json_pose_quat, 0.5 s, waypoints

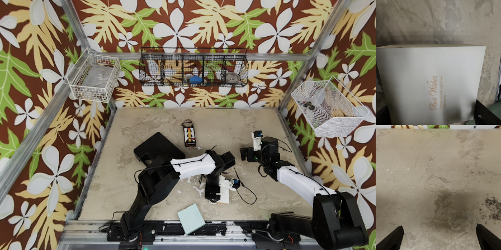R 353 -253 100, 75 10 -66, 10 -99 -5, 94. L 162 -57 34, -21 -13 -97, -97 15 19, 94. Camera -117 67 883, 63 0 -78, 0 -100 0
{"right": {"position": [0.353, -0.253, 0.100], "rotation": [0.041, -0.909, -0.036, -0.413], "gripper": 0.094}, "left": {"position": [0.162, -0.057, 0.034], "rotation": [0.124, 0.651, -0.749, -0.023], "gripper": 0.094}}

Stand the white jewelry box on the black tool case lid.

{"right": {"position": [0.353, -0.254, 0.100], "rotation": [0.042, -0.910, -0.034, -0.412]}, "left": {"position": [0.160, -0.060, 0.038], "rotation": [0.090, 0.649, -0.755, 0.042], "gripper": 0.095}}
